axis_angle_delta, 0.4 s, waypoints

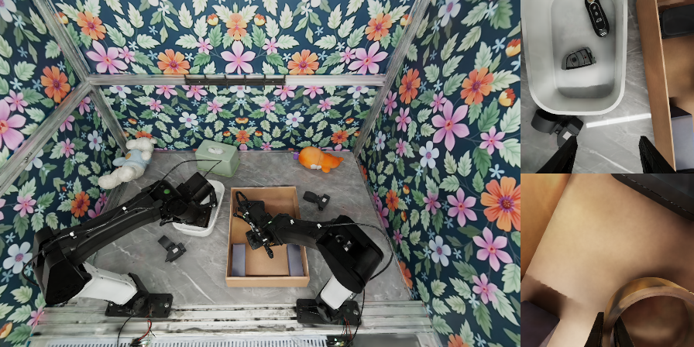R 235 -65 29, 31 24 -92, 51 -86 -5, 10. L 235 129 164, 32 -5 -94, -14 -99 0, 59. Camera -157 -83 882, 64 1 -77, 3 -100 1

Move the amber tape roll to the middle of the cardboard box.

right position: -0.5 -0.1 -0.9; rotation: -0.80 0.54 0.25 1.6; gripper: 0.0
left position: 0.0 0.0 0.0; rotation: 0.28 0.15 0.95 0.1; gripper: 5.9
